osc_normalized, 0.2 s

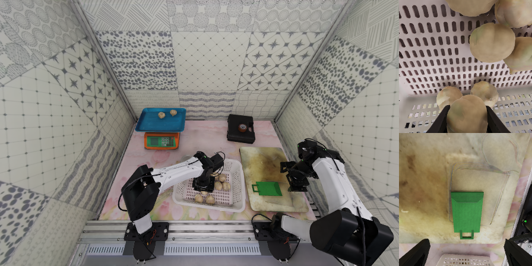R 189 -371 145, 0 0 -100, -100 1 0, 90. L 163 31 76, -16 -6 -98, -16 -98 9, 42. Camera -46 60 799, 63 0 -77, 0 -100 0

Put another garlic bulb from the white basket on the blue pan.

[0.000, 0.000, 0.000, 0.000, 0.000, 0.000, -0.94, 0.145, -0.011, 0.258, -0.051, -0.124, -0.038, 0.22]
